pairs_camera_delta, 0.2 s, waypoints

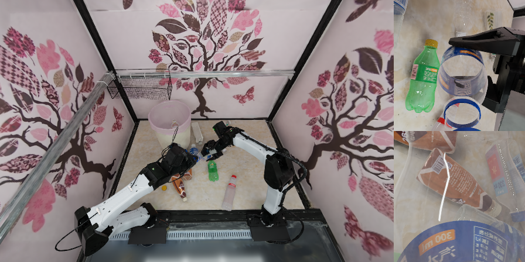R 51 144 838, -65 57 51, -50 -82 28, 55. L -14 148 728, 56 -6 83, 60 -66 -45, 28. Camera 897, -1 -64 -77

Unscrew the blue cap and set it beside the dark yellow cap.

R: rotation rx=+0.0 ry=+0.0 rz=+0.2 grip=-10 | L: position x=-32 y=+16 z=-3 rotation rx=+1.6 ry=-3.2 rz=+5.3 grip=-11
